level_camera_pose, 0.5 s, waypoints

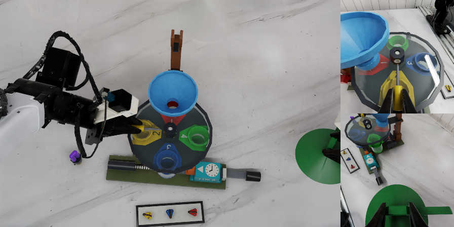R 306 640 223, -61 67 43, 54 -5 84, 31. L -66 714 288, 87 50 -7, -8 0 -100, 11. Camera 853, 1 91 41, 100 -1 0
R576660306439567543554495584031 L484679322587550493492500400011

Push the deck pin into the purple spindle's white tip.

R573658303433562541551499586000 L484679322587550493492500400000
